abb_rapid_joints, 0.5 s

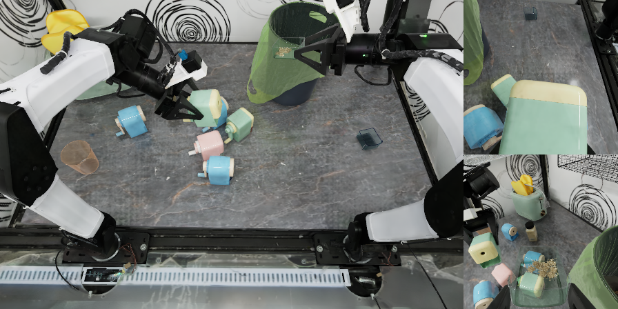R joints 1 81 73 -29 -60 -21, 353 -153 309, 39 87 -31, 87 -46 -19, 54. L joints -17 92 77 -58 51 62, 283 79 202, -6 -80 -60, -100 1 9, 56. Camera -129 -1 703, 49 0 -87, 1 -100 0
T_ROB_R: MoveAbsJ [0.6,80.7,73.1,-29.1,-59.5,-21.2], vmax, fine, tool0;
T_ROB_R: g_MoveTo 54.0;
T_ROB_L: MoveAbsJ [-17.0,92.1,76.8,-57.5,51.5,61.8], vmax, fine, tool0;
T_ROB_L: g_MoveTo 56.0;

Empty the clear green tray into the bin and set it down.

T_ROB_R: MoveAbsJ [-2.9,92.1,91.7,-36.7,-55.4,-12.0], vmax, fine, tool0;
T_ROB_R: g_MoveTo 50.4;
T_ROB_L: MoveAbsJ [-8.9,78.0,60.3,-55.1,49.1,62.5], vmax, fine, tool0;
T_ROB_L: g_MoveTo 40.4;
